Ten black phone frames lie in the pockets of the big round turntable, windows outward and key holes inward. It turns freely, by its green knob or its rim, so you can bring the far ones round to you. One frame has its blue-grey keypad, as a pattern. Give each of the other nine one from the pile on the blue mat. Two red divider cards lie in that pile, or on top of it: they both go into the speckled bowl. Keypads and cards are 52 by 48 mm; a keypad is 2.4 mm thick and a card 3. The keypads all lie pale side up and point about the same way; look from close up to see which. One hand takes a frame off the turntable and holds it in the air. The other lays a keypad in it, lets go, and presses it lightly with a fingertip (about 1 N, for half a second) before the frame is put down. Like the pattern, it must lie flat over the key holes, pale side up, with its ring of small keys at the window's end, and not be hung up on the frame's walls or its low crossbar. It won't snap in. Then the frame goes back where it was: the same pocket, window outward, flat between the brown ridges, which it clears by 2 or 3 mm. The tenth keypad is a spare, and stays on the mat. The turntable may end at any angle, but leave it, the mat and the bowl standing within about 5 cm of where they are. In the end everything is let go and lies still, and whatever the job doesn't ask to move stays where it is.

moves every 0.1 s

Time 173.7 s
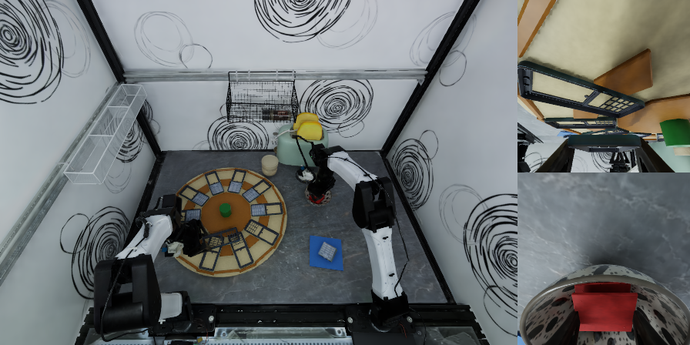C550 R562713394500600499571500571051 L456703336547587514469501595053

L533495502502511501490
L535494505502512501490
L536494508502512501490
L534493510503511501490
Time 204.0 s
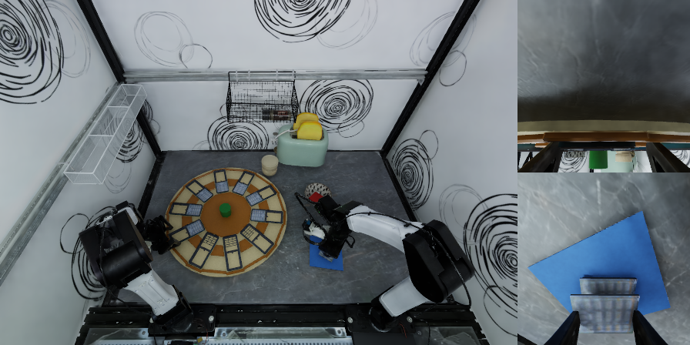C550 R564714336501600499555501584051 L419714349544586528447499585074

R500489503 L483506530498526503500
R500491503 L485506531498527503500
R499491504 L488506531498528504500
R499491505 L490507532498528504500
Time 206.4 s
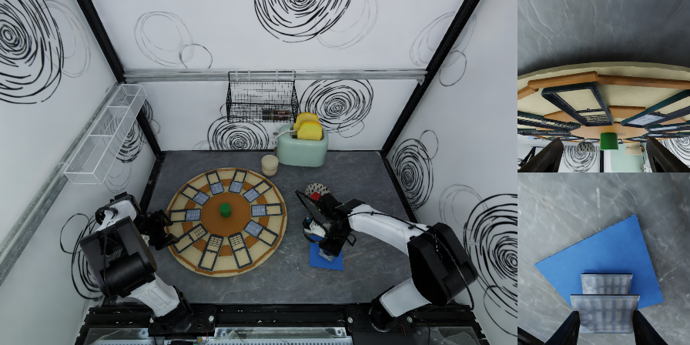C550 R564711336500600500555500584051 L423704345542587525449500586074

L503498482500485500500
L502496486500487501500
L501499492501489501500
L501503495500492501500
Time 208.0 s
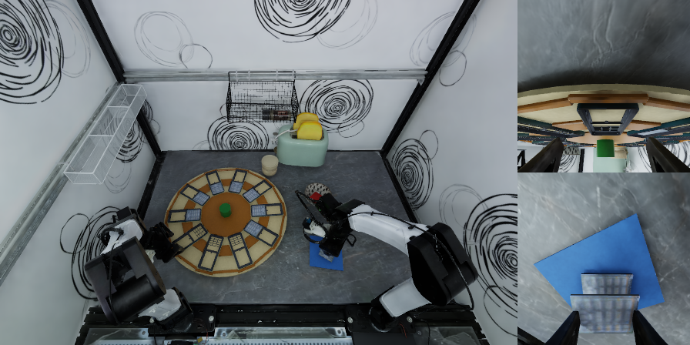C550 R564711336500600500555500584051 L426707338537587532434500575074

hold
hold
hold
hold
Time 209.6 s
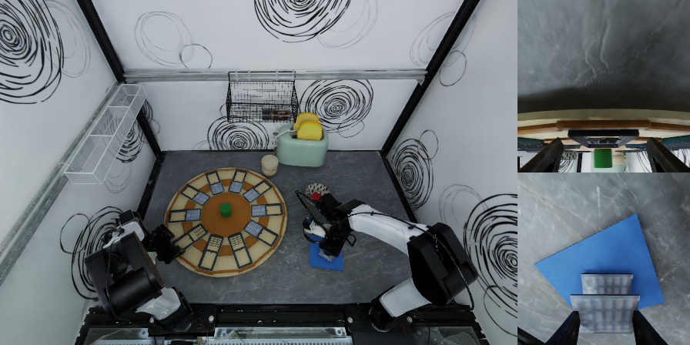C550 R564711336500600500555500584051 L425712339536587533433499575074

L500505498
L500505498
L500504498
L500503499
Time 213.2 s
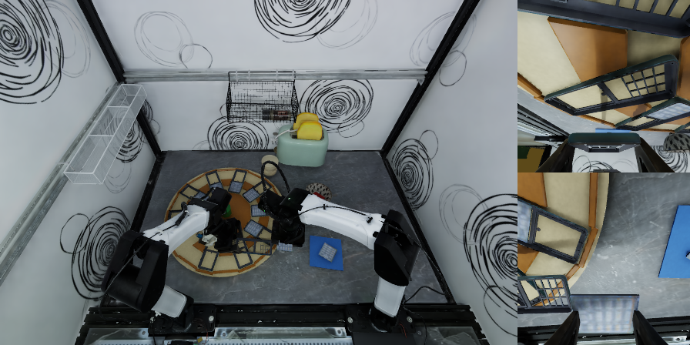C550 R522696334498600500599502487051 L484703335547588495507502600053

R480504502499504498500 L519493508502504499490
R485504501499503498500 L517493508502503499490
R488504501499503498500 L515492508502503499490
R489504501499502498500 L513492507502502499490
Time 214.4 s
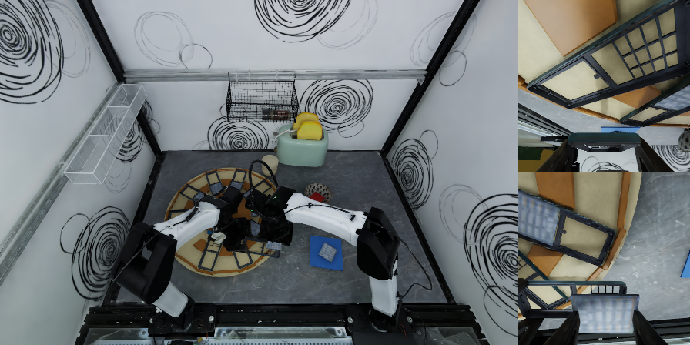C550 R514697335498600500599502485051 L491703335546589492515501599053

R499504498 L506493507
R499504499 L505494506
R499503500 L503497504
hold
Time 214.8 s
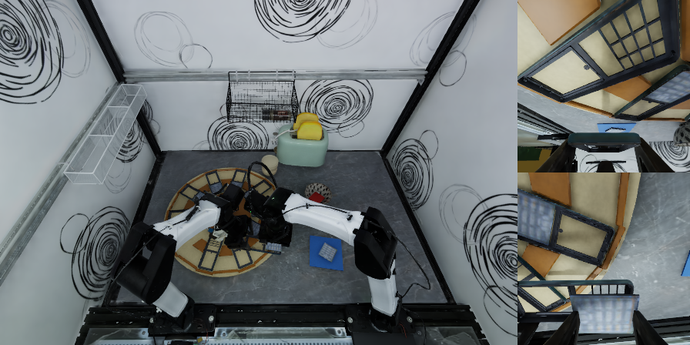C550 R514698334500600499599500484051 L492701337547588494515499599053

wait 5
R500502500
R500504500500499500500
R499506500
R499508499
R499510499500498500500
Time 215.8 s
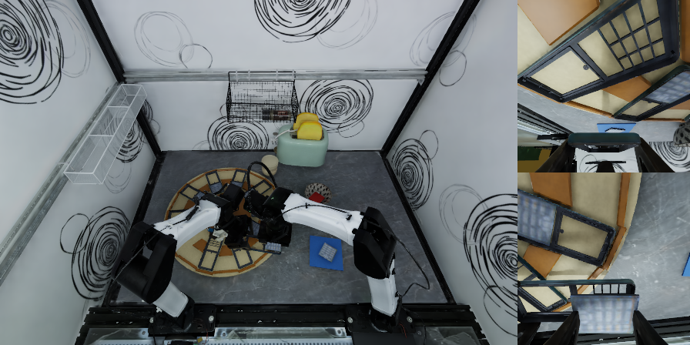C550 R513698335500600499599500484051 L492701337547588494515499599053

R499511499
R500511498
R501510498
R501508499
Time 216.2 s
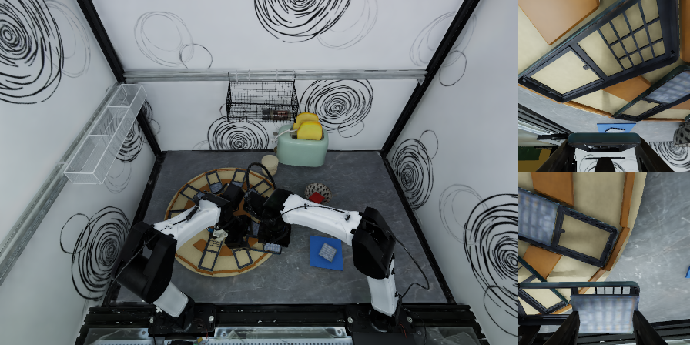C550 R513699334500600499599500484051 L492701337547588494515499599053

R502507499
R502507499
R502507499
R501505499
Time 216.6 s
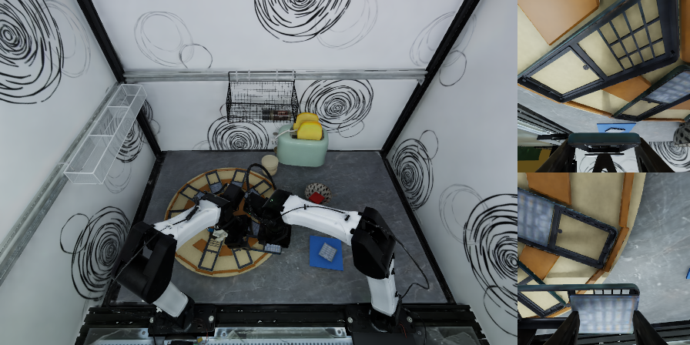C550 R513700334500600499599500484051 L492701337547588494515499599053

R500503500
hold
hold
hold
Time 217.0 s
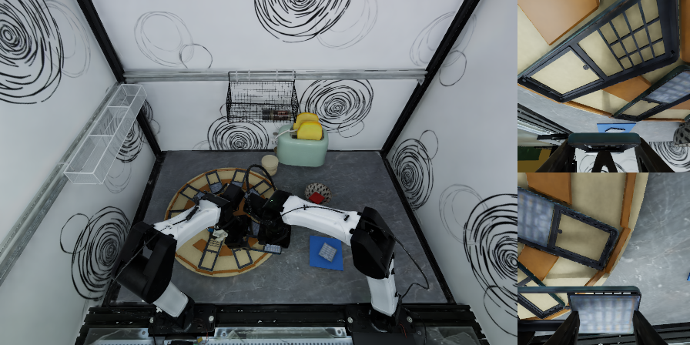C550 R513701334500600499599500485051 L492701337547588494515499599053

hold
hold
R501500499500500499514
R501500499500500499512
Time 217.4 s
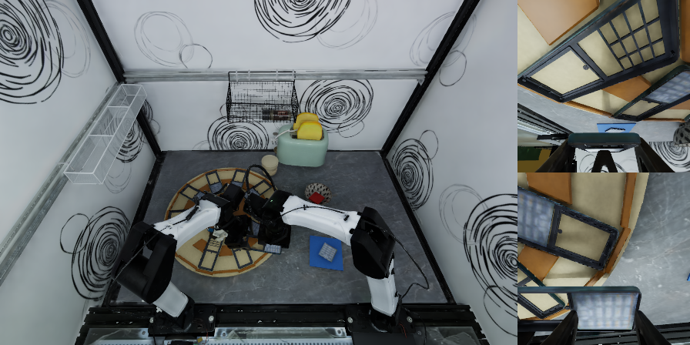C550 R513701334500600499599500485059 L492701337547588494515499599053

R501500499500500500508
hold
hold
R500498501
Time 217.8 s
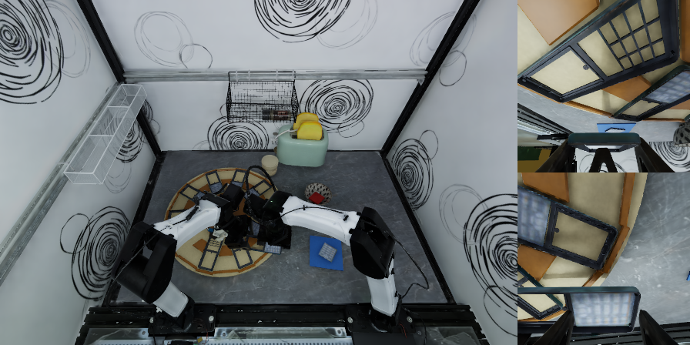C550 R513701334501600499599499485063 L492701337547588494515499599053

R499490501
R499482501
R499481501
R498482502
R508488499
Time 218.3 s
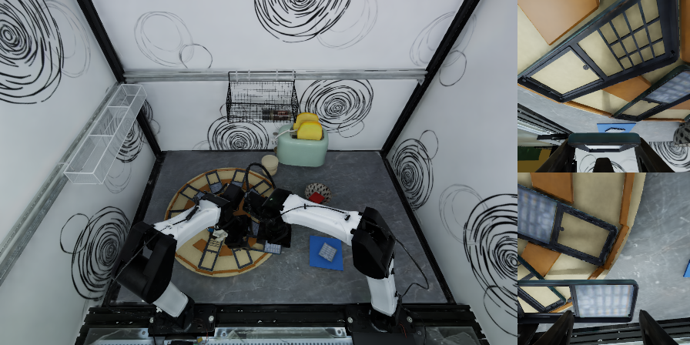C550 R513699334501600499599499485063 L492701337547588494515499599053

R517491498
R523493497
R522492498
R516490503503500504500
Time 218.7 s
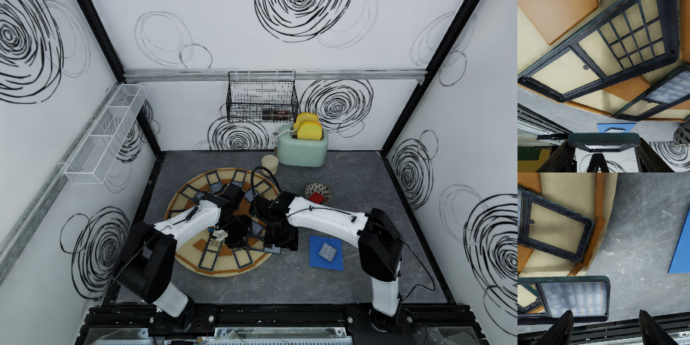C550 R520700331504600496599496486063 L492701337547588494515499599054

R507494505503500504500
R502498505503500504500
R499498505503501504500
R499499505502501503500
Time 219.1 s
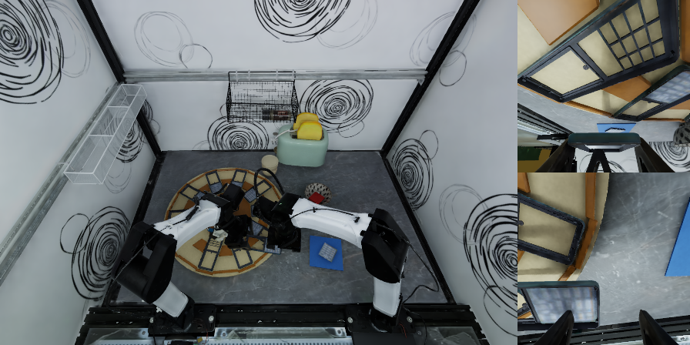C550 R521702331503600497599496487063 L492701337547588494515499599054

R498498506503501503500
R499498505502501503500
R500500505502501503500
R500502504502501502500
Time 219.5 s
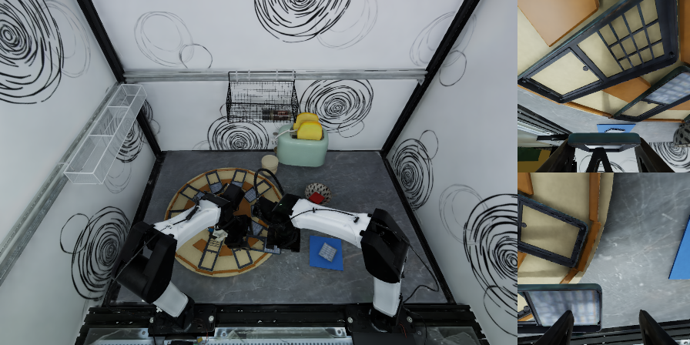C550 R521703332502600498599498487063 L492701337546589494515499599054

R501500504
R502499503 L501498499
R502498503 L502498498
R502498503 L501498498
R502497503 L502498498
R502497503 L502498498
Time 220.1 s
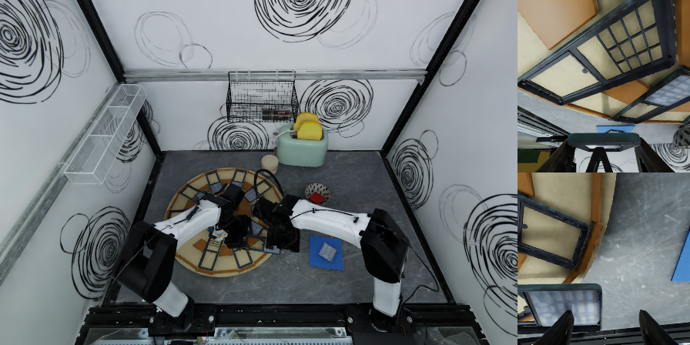C550 R520703332501600498599499487063 L492702337545589494515499599053

R502497503 L501498498
R502497503 L501498498
R502498503 L501498498
R501498502 L500498498
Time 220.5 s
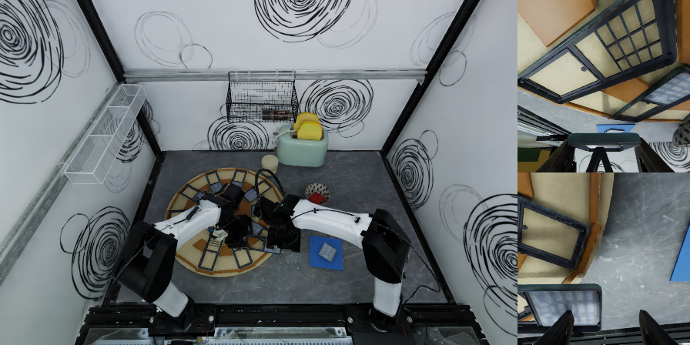C550 R521703332501600499599499486063 L492701337546588494515499599054

R500499502 L500499498
L499499498
L499499498
L499499498
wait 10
R500486501
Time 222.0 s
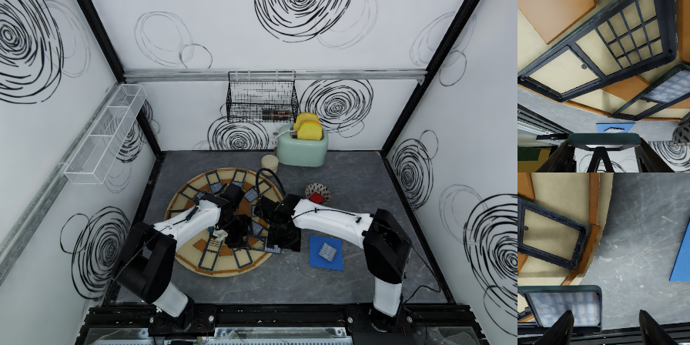C550 R521702332501600499599499486063 L492701337547588494515499599054

R500472501
R501464500
R503463496 L498505505
R514474490497499499500 L487507507502496502490
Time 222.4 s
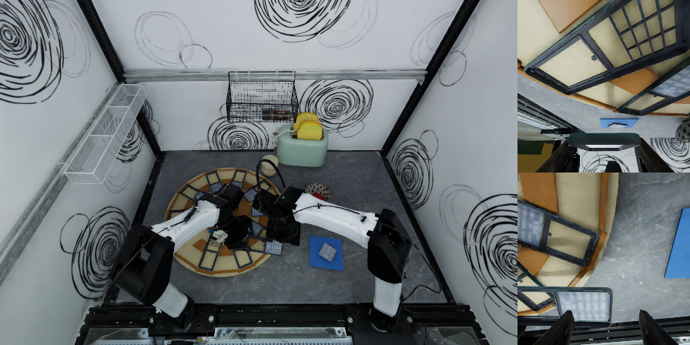C550 R520695335500600502599500485063 L493700335549587492515501599054

R523482487496499499500 L477507508502492502490
R533487486497499500500 L463507508502487502490
R538492485496499500500 L456503510504483502490
R537495485496498500500 L456502509504483502490
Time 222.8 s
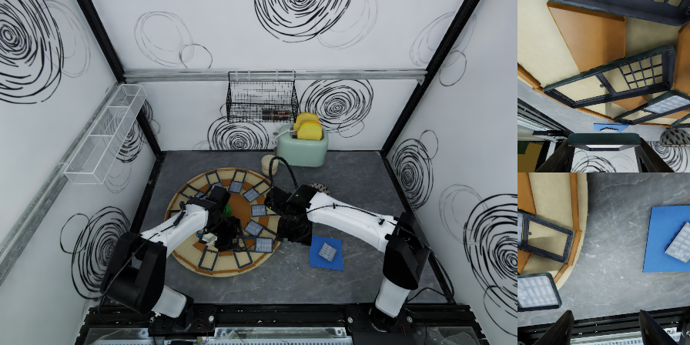C550 R530692333501600501599499483063 L482701335549587498502501600054

R528498489497493501500 L455502509504483502490
R522502491497487501500 L454504508503483502490
R517503492497484502500 L454505507502484502490
R515505494498481502500 L454505505502484502490
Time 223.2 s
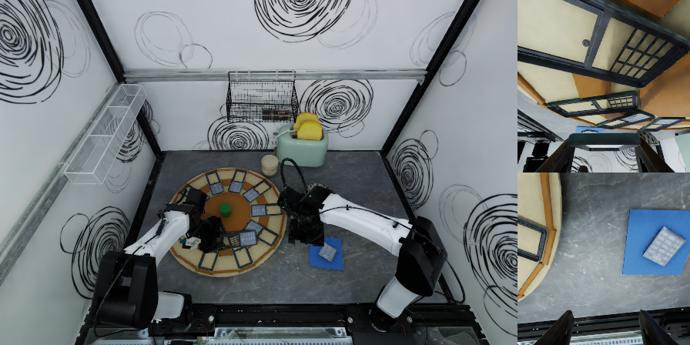C550 R539693333503600500600497491063 L468701337549587510483499599054

R513505495498479503500 L454505504502485502490
R511505496498479503500 L456504502501485502490
R510506497498478503500 L456504501501485502490
R510507497498478503500 L455504501501485501490
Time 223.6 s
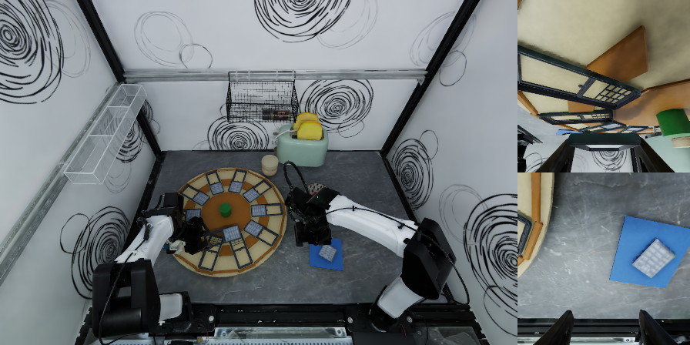C550 R544696333503600500600497508063 L454701338546587520465497594054

R510507497498478503500 L456504501501485501490
R510507497499478503500 L456504501500485501490
R510507498499477504500 L456504501500485501490
R510507497499478503500 L457505500500486501490
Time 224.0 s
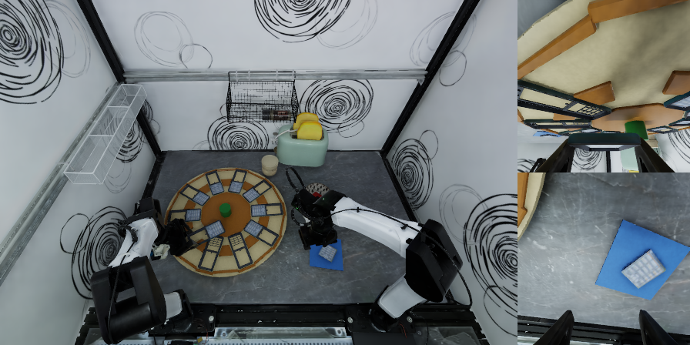C550 R549699334503600500597497526063 L440701339541586529448496586054

R510507498499477503500 L456508501500485501490
R510508498498475503500 L455509503500485501490
R509507498498478504500 L461509504501487501490
R511509499498476504500 L472520506501492502490
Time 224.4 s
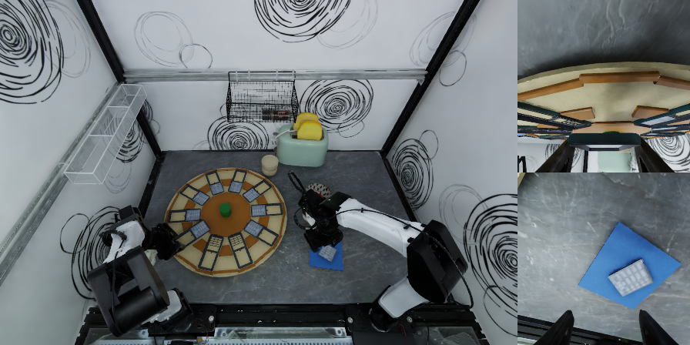C550 R554702335504600500590497543063 L428704337537586534435498576054

R512510499499473504500 L481530508502497502490
R514512498498470504500 L488527507
R514513499498468504500 L491519504
R513513500499468504500 L490507506503499503490
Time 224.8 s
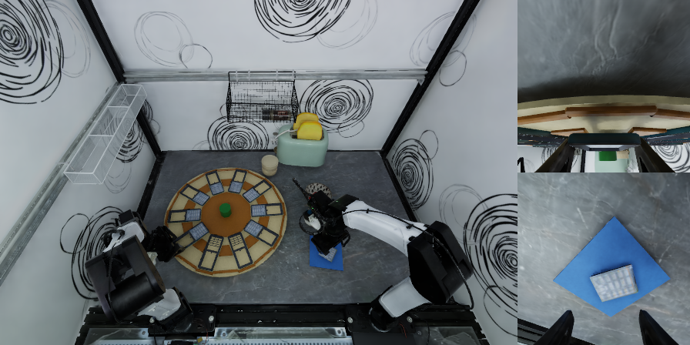C550 R560706336504600500580497560063 L427710338538586534435499576054

R511512500499469504500 L491504505502498503490
R506508499499475505500 L492504502501498503490
R500508499499481505500 L494505501
R496508498499487505500 L495504500
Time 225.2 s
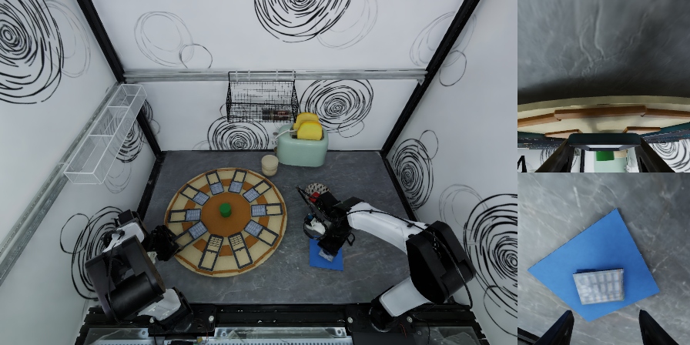C550 R565711337504600501563497577063 L426710339536586536435495576054

R495509496499491504500 L496503500
R495510495498493504500 L496503499
R496510494498495504500 L497502499
R496511494497496504500 L499502498
